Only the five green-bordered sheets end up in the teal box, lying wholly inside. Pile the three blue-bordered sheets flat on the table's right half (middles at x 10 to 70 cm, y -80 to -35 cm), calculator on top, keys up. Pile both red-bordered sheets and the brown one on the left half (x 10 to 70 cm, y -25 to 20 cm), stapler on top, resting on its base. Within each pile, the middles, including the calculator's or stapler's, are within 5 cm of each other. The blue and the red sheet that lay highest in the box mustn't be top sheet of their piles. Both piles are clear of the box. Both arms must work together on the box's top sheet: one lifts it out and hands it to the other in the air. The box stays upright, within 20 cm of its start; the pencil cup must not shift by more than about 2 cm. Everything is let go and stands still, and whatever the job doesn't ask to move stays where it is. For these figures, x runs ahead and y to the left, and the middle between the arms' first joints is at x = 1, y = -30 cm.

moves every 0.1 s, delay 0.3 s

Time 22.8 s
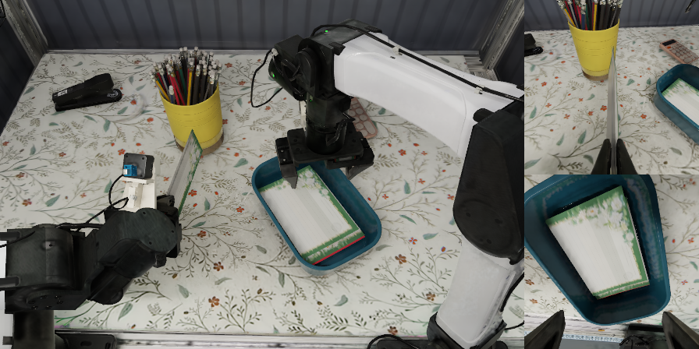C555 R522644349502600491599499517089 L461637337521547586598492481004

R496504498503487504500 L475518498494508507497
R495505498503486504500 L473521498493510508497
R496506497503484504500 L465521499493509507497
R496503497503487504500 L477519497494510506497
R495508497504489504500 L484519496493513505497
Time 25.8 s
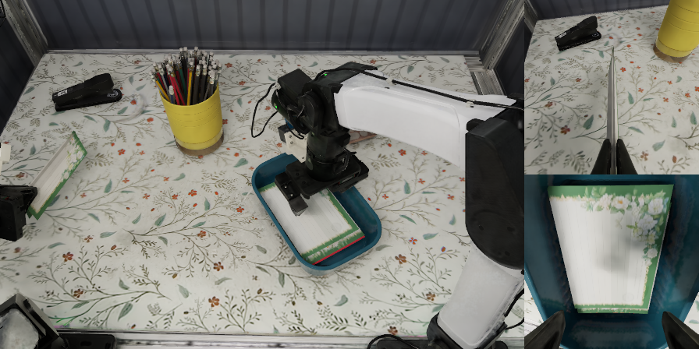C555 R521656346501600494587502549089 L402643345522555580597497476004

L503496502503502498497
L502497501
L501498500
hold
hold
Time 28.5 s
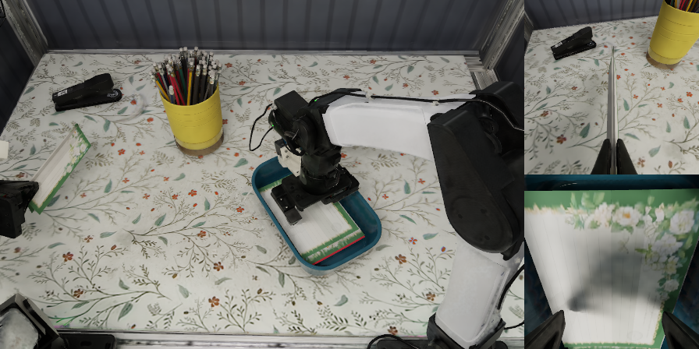C555 R520668348500600496587502549089 L404640346526551582596495472004

R502513495497500497500
R501511496498500498500
R500509497
R500509497
R501508497
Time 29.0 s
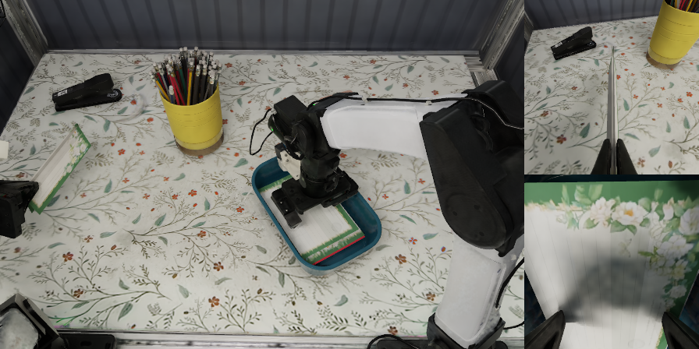C555 R520670348501600495587502549089 L404640346526551582596495472004

R501508497
R500508497
R500507497
R501507497
R501506497
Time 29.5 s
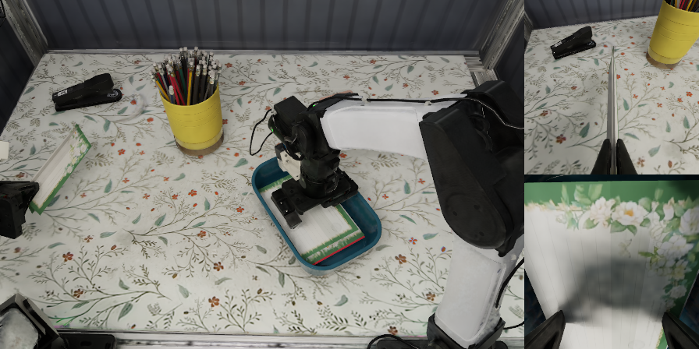C555 R520671348500600495587502549089 L404641346526551582596495472004

R501505497
R501505497
R501505497
R501505497
R501505497
R502505497
R502505497
R501505497
R501505497
R508508489495500496500
R514511480491500494500
R519511472489500492500
R523511466488500491500
R525510464488500492500
R525509464489500492500
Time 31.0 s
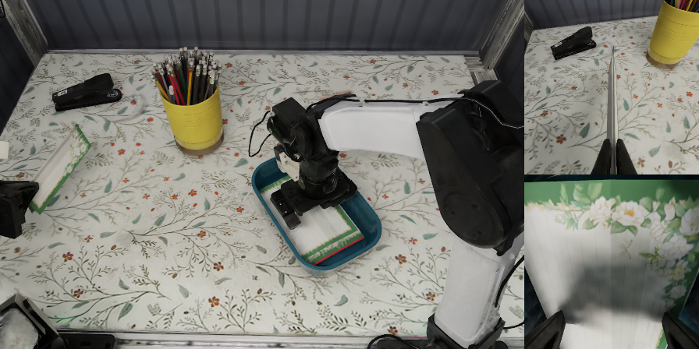C555 R520671348501600495587502550089 L404641346526551582596495472004

R525509466489500492488
R524509468489500492488
R522509470490500493477
R521510472490501493484
R514509483494501495476
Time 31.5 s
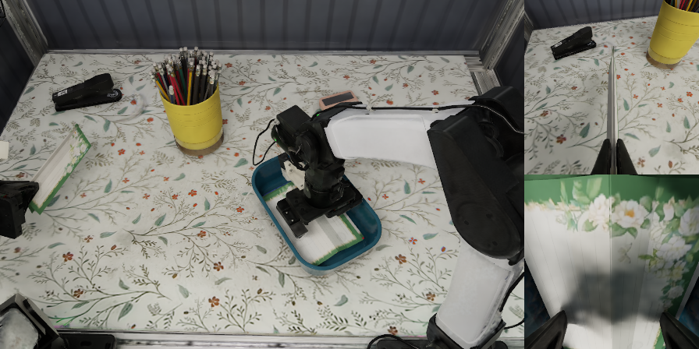C555 R522671343502600493587502550082 L404641346526551582596495472004

R506509494498501498484
R503508499500501499476
R499507504502501500484
R500505503501501500476
R500505504501501500483
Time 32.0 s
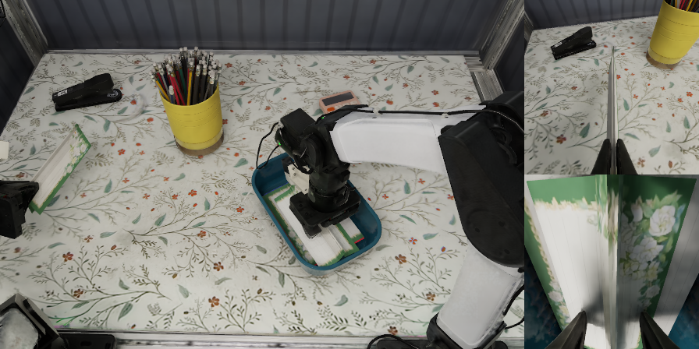C555 R523670340502600492587502550045 L404641346526551582596495472004

R500504504501501500478
R500504503501500500487
R500504503501500500488
R501505502501501500493
R502504502501501499495
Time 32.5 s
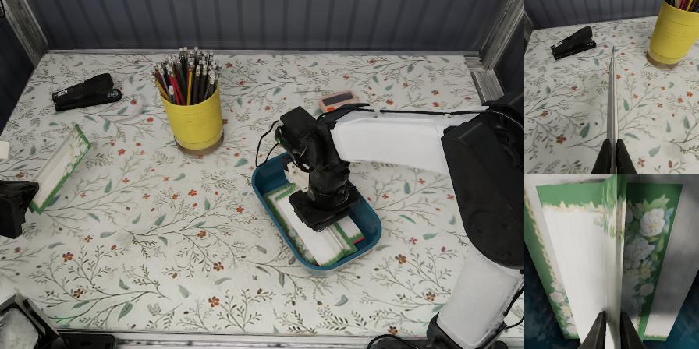C555 R523669341501600493587503550010 L404641346526551582596495472004

R502503502501501499495
R501483503501501499495
R500463505502501500495
R500442505
R500425505
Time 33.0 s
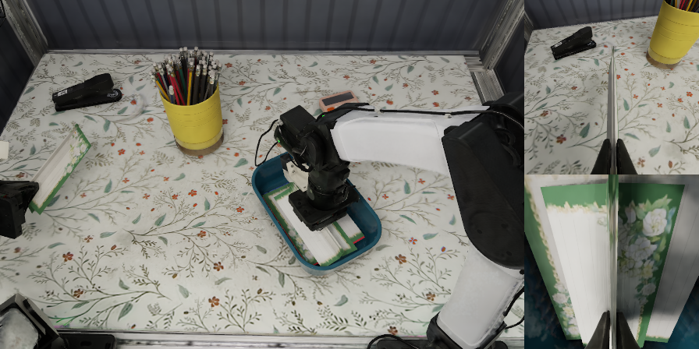C555 R523669341501600493587503550006 L404641346526551582596495472004

R502438501
R506458496
R509478492
R507485494
R504485498
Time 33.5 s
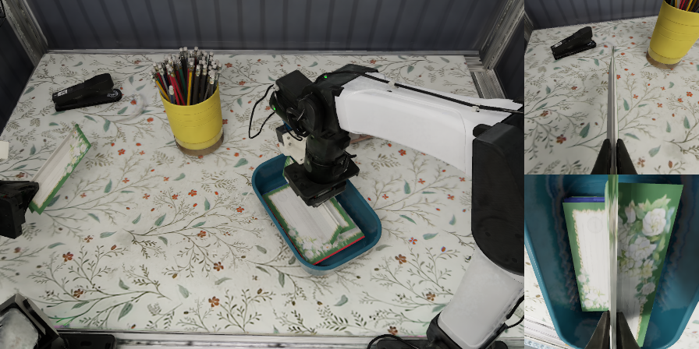C555 R520654345499600495587503550006 L404641346526551582596495472004

R503485500
R501485502503500501495
R500487503503500502495
R499492503
R500498501
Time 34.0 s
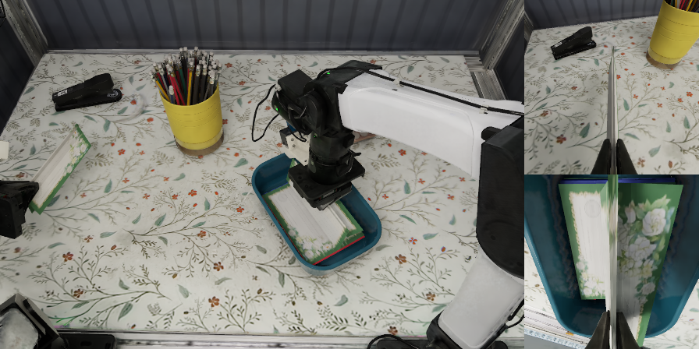C555 R522652342502600492587502550006 L404641346526551582596495472004

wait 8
R513488496500503500495
R527476492500505500495
R539477486500508500495
R546484482499508499495
R547497478497507498495
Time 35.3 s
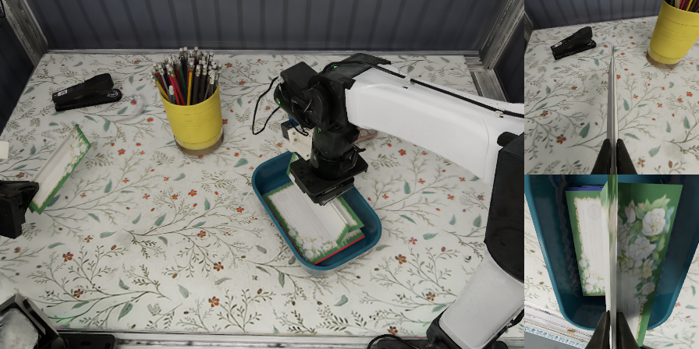C555 R523648342500600495587502549006 L404641346526551582596495472004

R547505476495506497495
R545506478496506498495
R544504479497506499495
R543503480498505499495
R542504479497505499495
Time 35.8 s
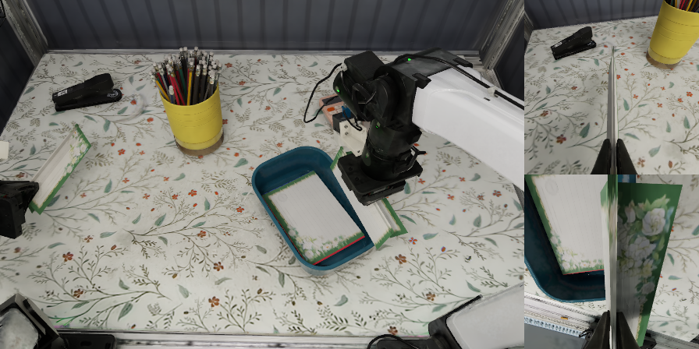C555 R541642338499600497593502536006 L404641346526551582596495472004

R542505479497504499495
R542506478496504499495
R541506478497504500495
R540506478496503500495
R539507479496503500495
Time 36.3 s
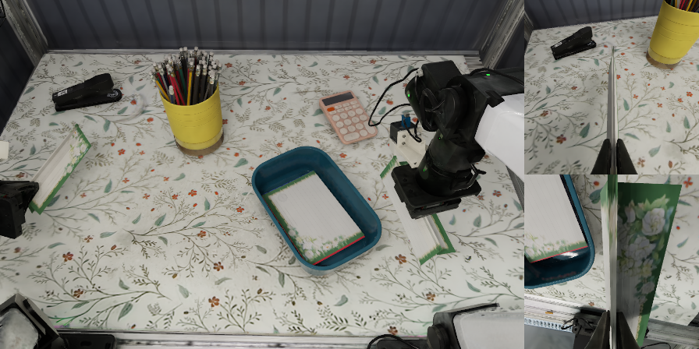C555 R559642332498600498597502523005 L404641346526551582596495472004

R538508479496502501495
R538509479497501501495
R537508479497501501495
R537508481497500501495
R537508483498500502495
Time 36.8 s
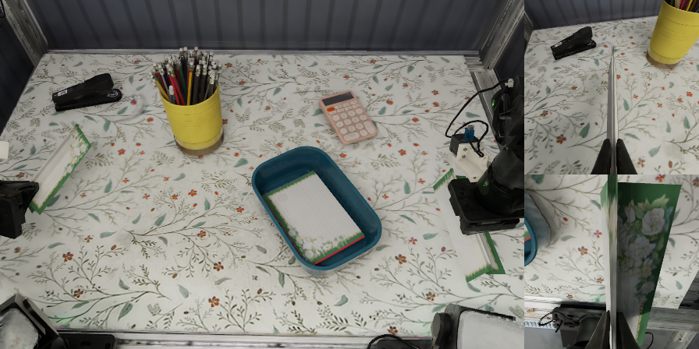C555 R578642325499600498600501508005 L404641346526551582596495472004

R535516484498500502495
R533524486498500502495
R527527490498499502495
R517535495499497502495
R510542500500496501495
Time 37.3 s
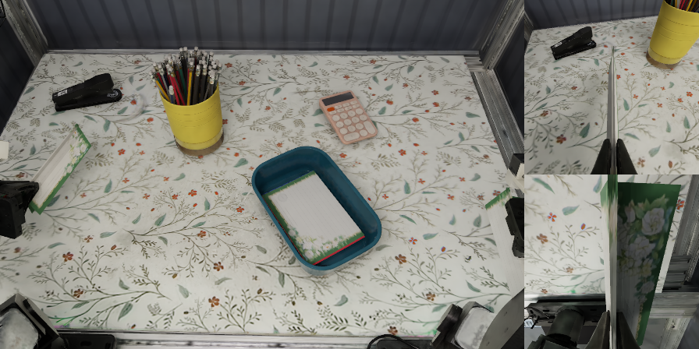C555 R595644317499600496600501496005 L404641346526551582596495472004

R504540501500496501495
R503539503501497501495
R504539504
R502535503
R501529503
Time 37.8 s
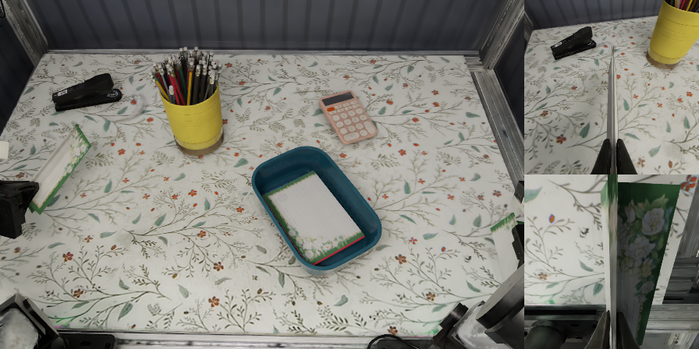C555 R600657314497600494600503496005 L404641346526551582596495472004

R502517504
R500511503
R498507501500499501540
R496507498499499502540
R494507497499499503540
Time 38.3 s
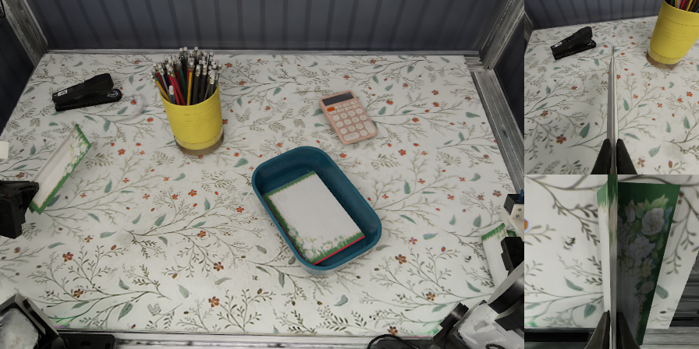C555 R602667315498600496600502497005 L404641346526551582596495472004

R494507496499500503522
R494506497499499503516
R496504499499500502505
R498502500
hold
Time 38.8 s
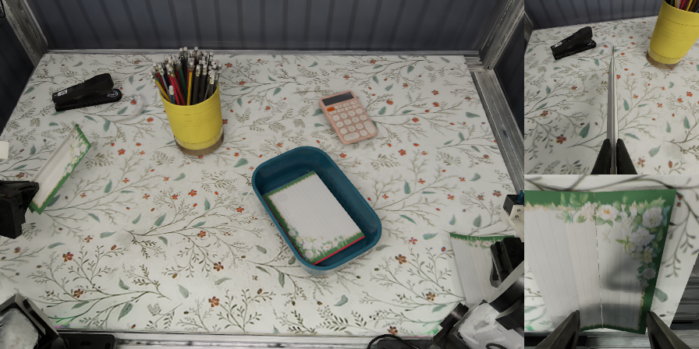C555 R602668314498600496600502498063 L404641346526551582596495472004

hold
R499493501501500501522
R499487501501500500522
R499466501500500500513
R501445502
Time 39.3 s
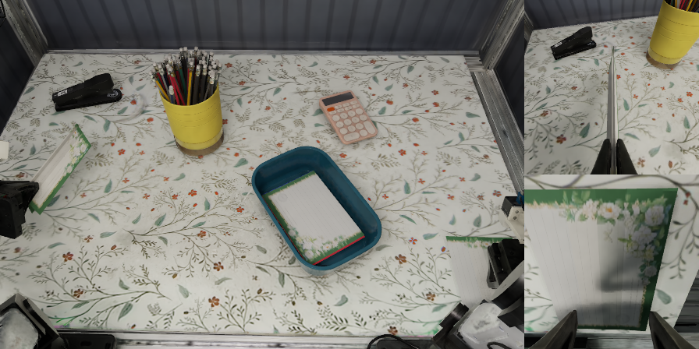C555 R601668314498600495600502498070 L404641346526551582596495472004

R502452501
R497472496
R491492491497500503500
R493496493497500503500
R496496496
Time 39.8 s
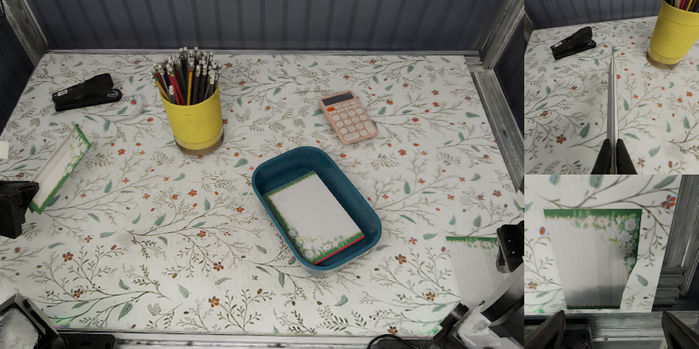C555 R604656317500600498600500498088 L404641346526551582596495472004

R498496498
R500496500
R501496501
R502496502
R502497502
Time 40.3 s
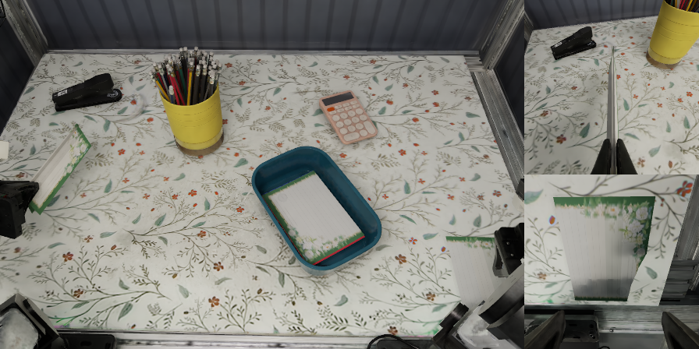C555 R601656314496600495600504498088 L404641346526551582596495472004

R502498501
hold
hold
hold
hold
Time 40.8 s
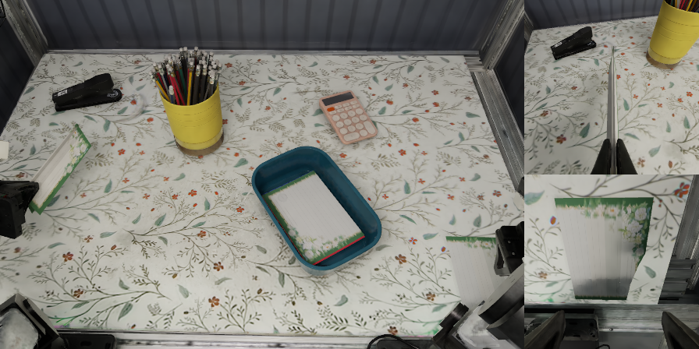C555 R601655315497600495600503498088 L404641346526551582596495472004

R486500505501498500500
R472500511501495500500
R460501514500493500500
R464505507498496502500
R464507504497498502500
R463507505497499502500
R457507509497497501500
R468506505497499501500
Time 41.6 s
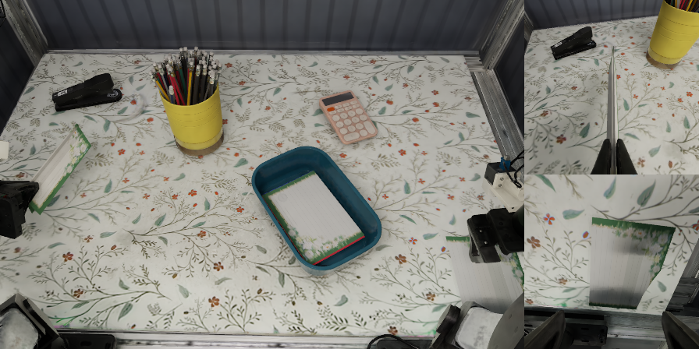C555 R591653321499600498600501510088 L404641346526551582596495472004

R469507505497500501500
R467507506497500500500
R460507510497497500500
R470506509
R472504512499501499500
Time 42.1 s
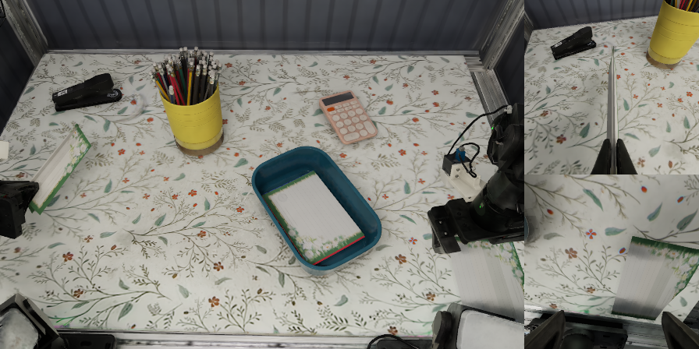C555 R577653325499600498598502519088 L404641346526551582596495472004

R469502516500500499500
R461503519501497499500
R470503516501498499500
R470504516501499499500
R468503518501498499500
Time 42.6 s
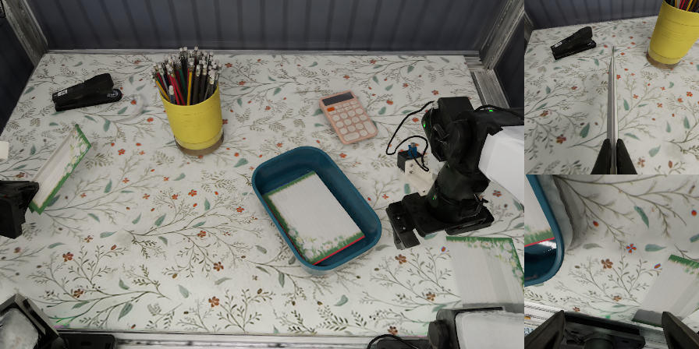C555 R562654328499600493596503528088 L404641346526551582596495472004

R460504520501496499500
R469504517501497499500
R469504516502498499500
R467504517501497499500
R462505518501495499500
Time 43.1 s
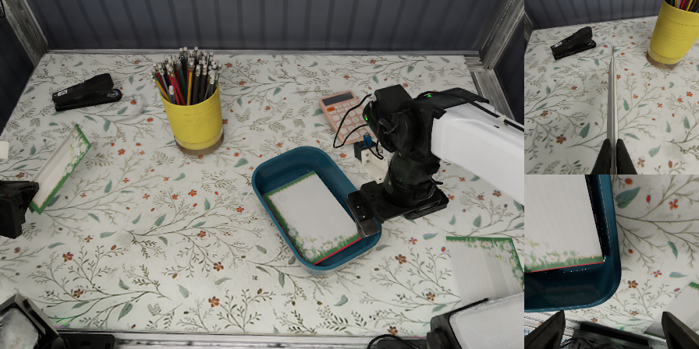C555 R547654334499600493593503537088 L404641346526551582596495472004

R469506515501496499500
R474506513501497499500
R477505512501498499500
R478505511501497498500
R482506509500498498500
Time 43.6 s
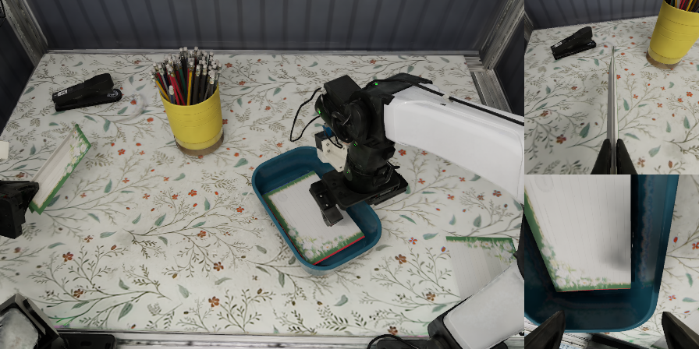C555 R534654340499600494590503544088 L404641346526551582596495472004

R486506507500498498500
R489506506
R490507505
R490507505500499498500
R491507505
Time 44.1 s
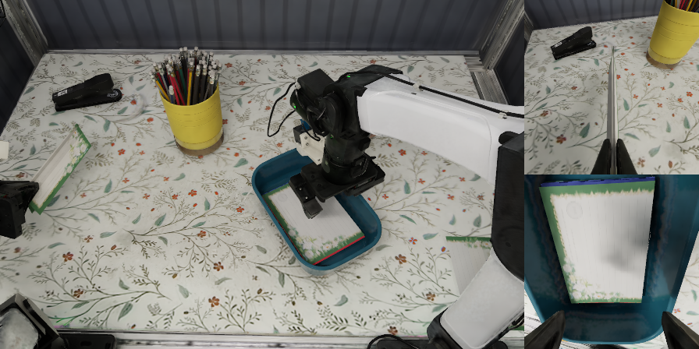C555 R526654344499600495588503547088 L404641346526551582596495472004

R491507505500498498500
R493506504
R496506503
R498507502
R500507501
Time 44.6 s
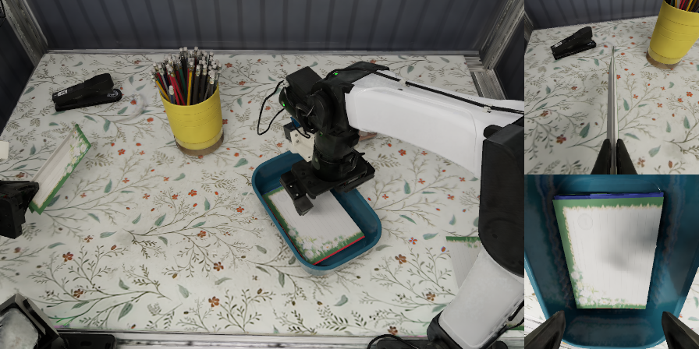C555 R523654346499600496587503549088 L404641346526551582596495472004

R500507501
R500507501
R499506500
R499504501
hold
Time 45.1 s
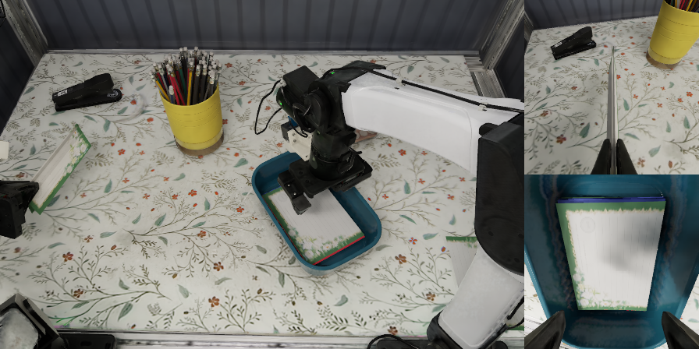C555 R522654346499600495587503549088 L404641346526551582596495472004

hold
hold
hold
hold
R499514502
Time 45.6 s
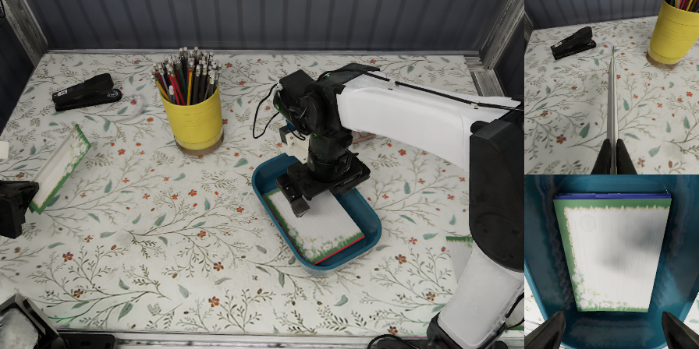C555 R522655345500600494587503550088 L404641346526551582596495472004

R497525503
R498528502
R498528501
R497523503
R497521503
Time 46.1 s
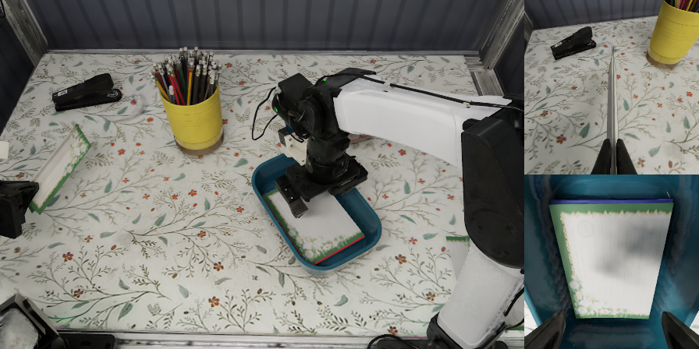C555 R521659346501600494587502550088 L404641346526551582596495472004

R498520502500499500500
R499517501
R500512500
R501510498
R502509497
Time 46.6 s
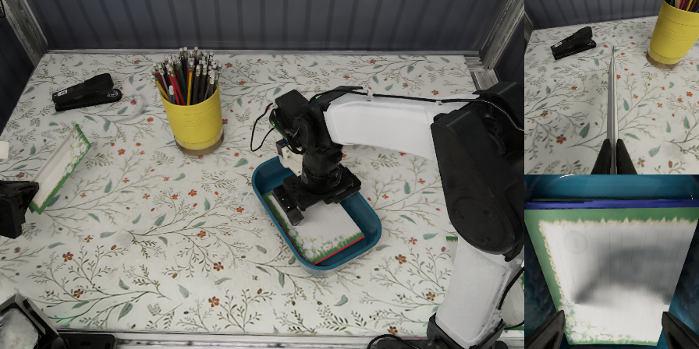C555 R520667348501600494587502549088 L404641346526551582596495472004

R502510496
R503510496
R504510495
R505511493498499498500
R504509494498499498500
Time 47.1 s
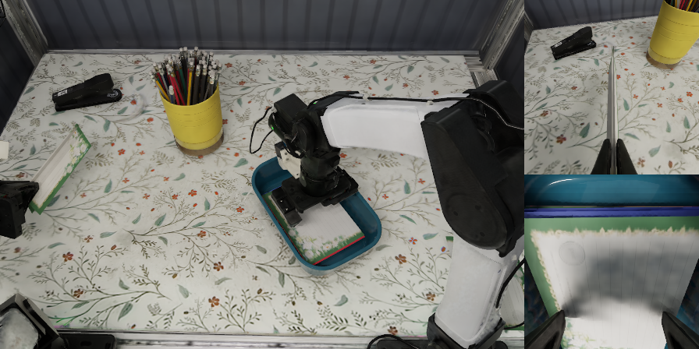C555 R520670348500600495587502549088 L404641346526551582596495472004

R504508494498499498500
R504508494498499498500
R505508493497499498500
R504507493498499498500
R505507493497499498500
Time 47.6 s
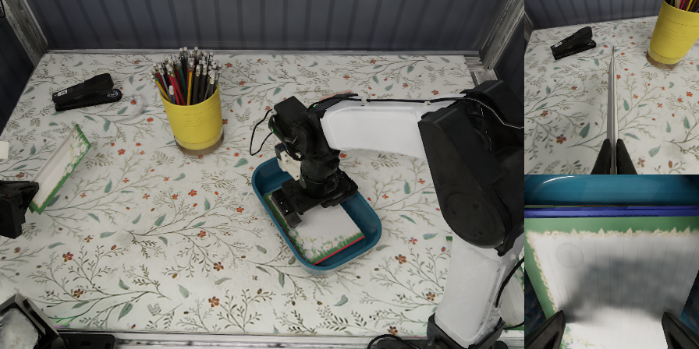C555 R520671348500600495587502549088 L404641346526551582596495472004

R505507494497499498500
R504506494497499499500
R504506494
R504505495
R504505495
R503505495
R504505495
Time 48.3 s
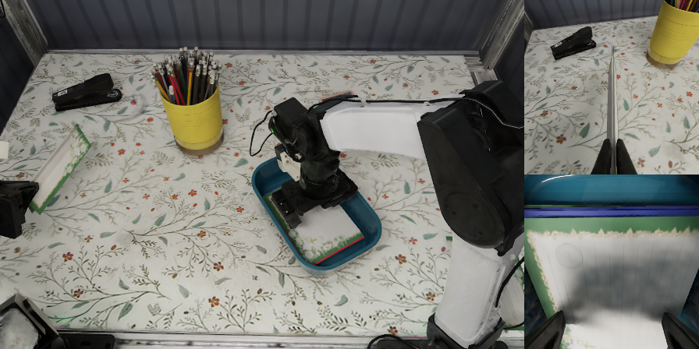C555 R520671348500600496587502550088 L404641346526551582596495472004

R504505495
R504505495
R504505495
R504505495
R504505494
R504505495
R509508487494500496500
R515511480491500493500
R520511473489500492500
R525511465487500491500
R526510463487500491500
R526509463488500492500
R525509464489500492488
R524509465489500492488
R522509469489500492478
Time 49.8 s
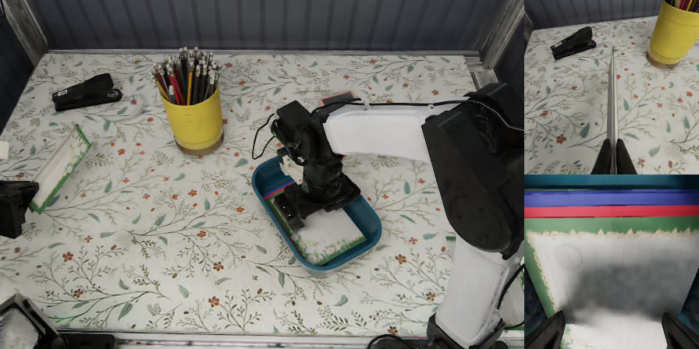C555 R521672346501600495587502550088 L404641346526551582596495472004

R522510469489500492484
R516509477492500494476
R510509486495500496484
R506508492497500497476
R503507497498500498484
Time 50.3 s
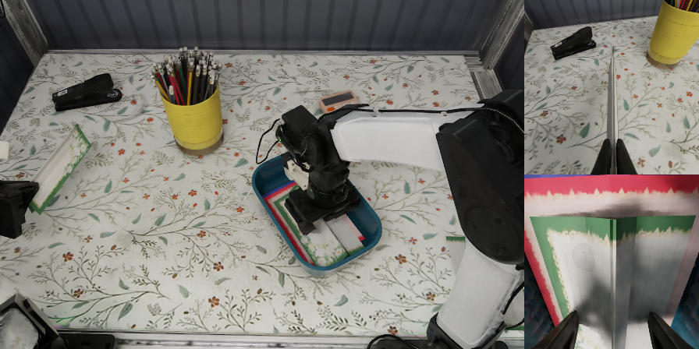C555 R523671343500600495587502549060 L404641346526551582596495472004

R503506497498500499476
R503505496498500499483
R503505496498500499478
R503504496498500499487
R503505496498500499488
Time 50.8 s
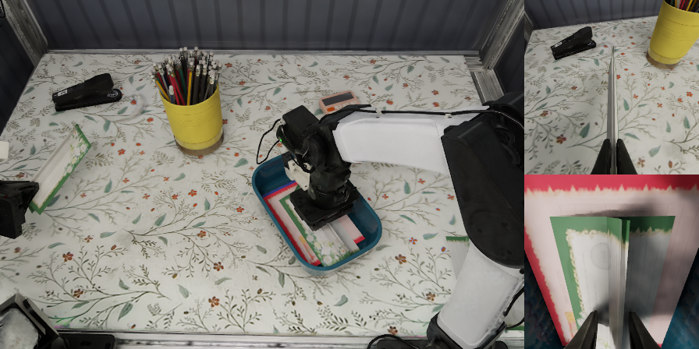C555 R523670343500600496587502550024 L404641346526551582596495472004

R504505496498500498494
R504504496498500498495
R504503496498500498495
R503483497498500498495
R502462499498499499495
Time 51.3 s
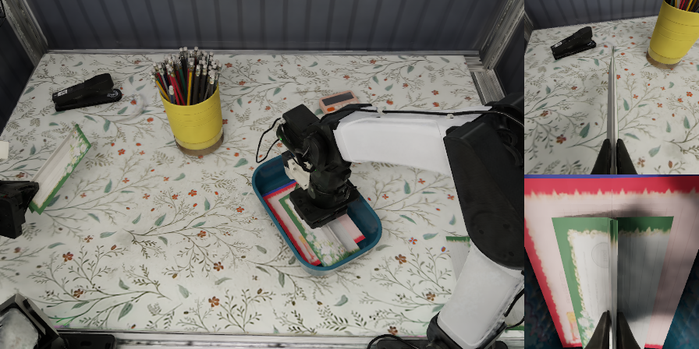C555 R523670343500600497587502550006 L404641346526551582596495472004

R501441500
R499424502
R500438499
R504458495
R506477491
R503484494
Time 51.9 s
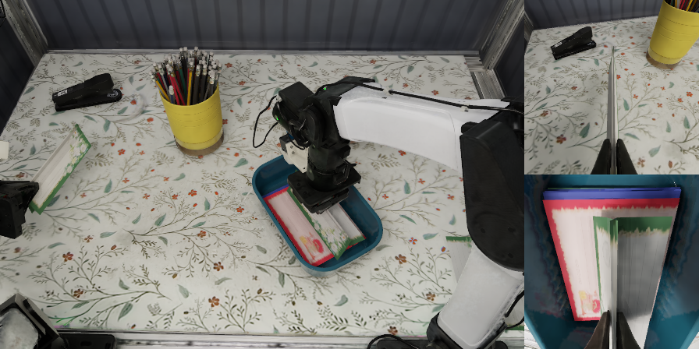C555 R522657345501600495587502550006 L404641346526551582596495472004

R500484498
R499484500502500503495
R497485502503500503495
R497487503503500503495
R497493502
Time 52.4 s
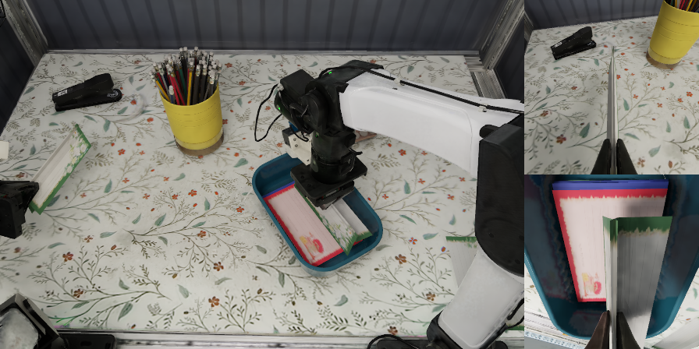C555 R524653343503600492587501550006 L404641346526551582596495472004

R499498501
hold
hold
R513488505500502500495
R527476509500505500495
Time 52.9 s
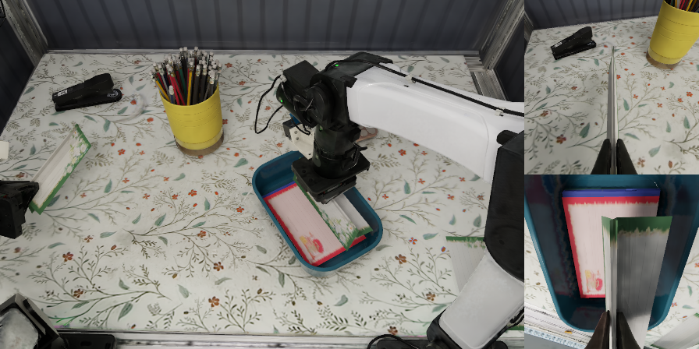C555 R523649343501600495587502550006 L404641346526551582596495472004

R539478512500508500495
R546485511500509500495
R547496507499508499495
R545503507498507499495
R546506507497506499495
R545506507497506499495
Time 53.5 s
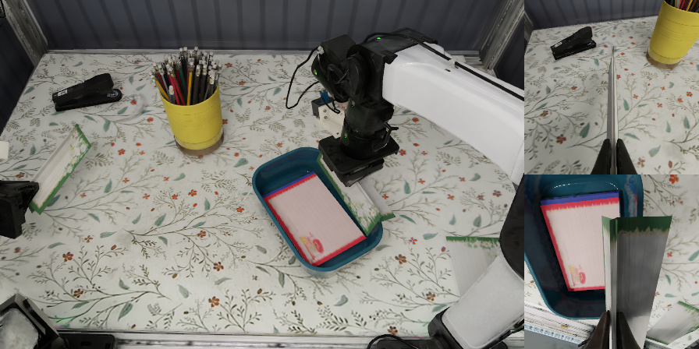C555 R535642348499600497591502542006 L404641346526551582596495472004

R544506507498506499495
R543506506498506500495
R543506507498506500495
R543507508498506500495
R542508509498506500495
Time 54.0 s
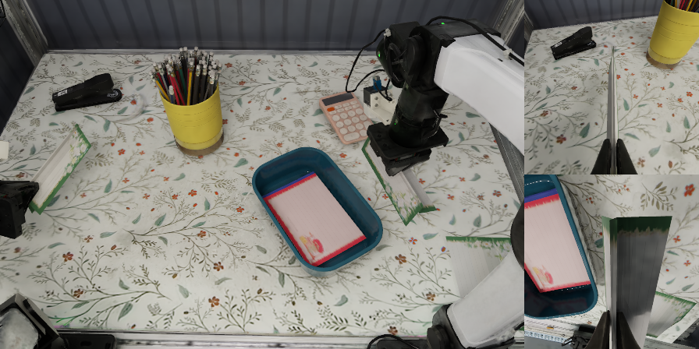C555 R553642353499600497595501530006 L404641346526551582596495472004

R541509511498506500495
R542509514498506501495
R542510515498506501495
R542509515499506501495
R541510515499506501495
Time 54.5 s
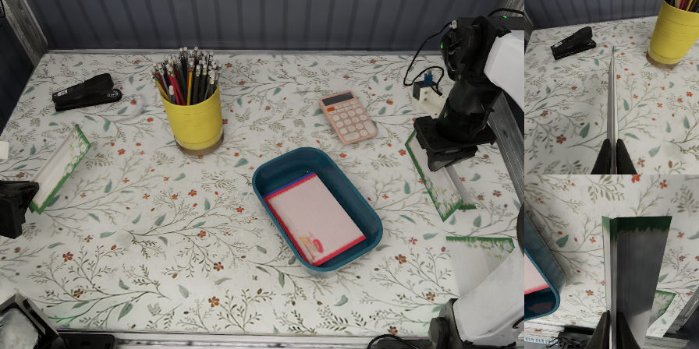C555 R572642355499600496598501518006 L404641346526551582596495472004

R542510515499506501495
R542510515498507501495
R540518513498507501495
R538525512498507502495
R532528510498506502495
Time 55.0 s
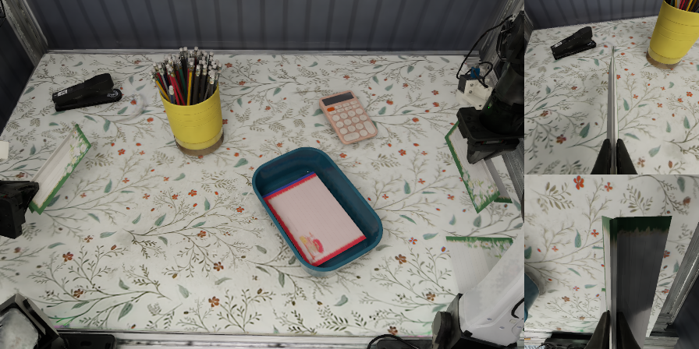C555 R590643360499600496600501507006 L404641346526551582596495472004

R522537509499504501495
R513544509
R507543506
R504547504
R504548503
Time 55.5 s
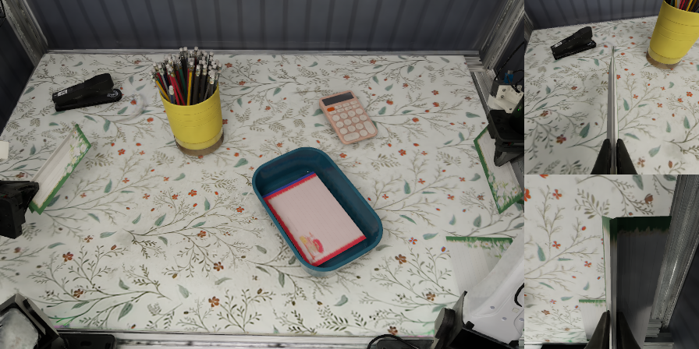C555 R604650363498600495600502497006 L404641346526551582596495472004

R503543503
R503536502
R502525502
R502518501
R501515499499501501540
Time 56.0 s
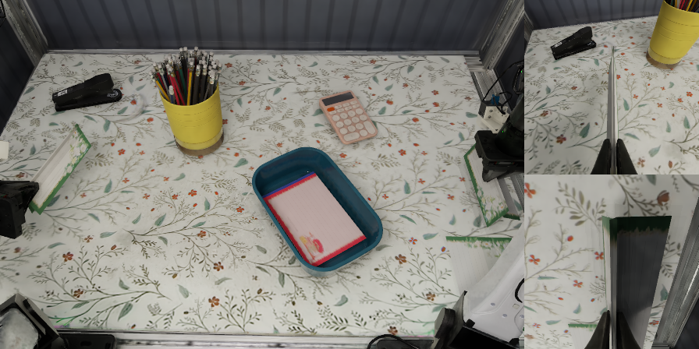C555 R604663364498600494600502498006 L404641346526551582596495472004

R501515496498501502540
R500515495497501502540
R499515494497501502522
R498513495497500502516
R499508497499500502505
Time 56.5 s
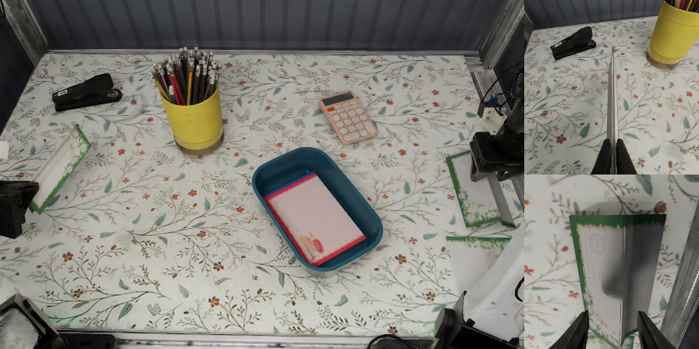C555 R605665365499600497600501498047 L404641346526551582596495472004

R500502500
hold
hold
R500493500500500500521
R500487500500500500521
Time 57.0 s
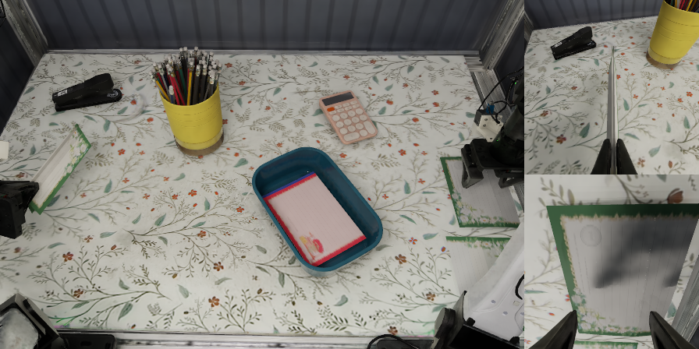C555 R604669364497600495600503498066 L404641346526551582596495472004

R500466500500500500514
R501445502
R501450502
R499464497
R496480491
